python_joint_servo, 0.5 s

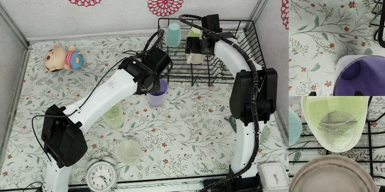R joints 3 128 107 -35 3 12, 572 -273 101, 59 -1 -81, -12 -99 -7, 93. L joints -46 123 113 -61 -14 -47, 368 -22 142, 41 -6 -91, 3 -100 8, 40. Camera -40 -3 835, 47 -1 -88, -7 -100 -2
right.servo_j([0.061, 2.241, 1.865, -0.616, 0.044, 0.204])
right.gripper.move(0.093)
left.servo_j([-0.801, 2.141, 1.972, -1.072, -0.248, -0.826])
left.gripper.move(0.040)

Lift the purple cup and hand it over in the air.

right.servo_j([0.064, 2.182, 1.900, -0.686, 0.043, 0.199])
left.servo_j([-0.783, 2.185, 1.951, -1.002, -0.236, -0.808])
left.gripper.move(0.041)
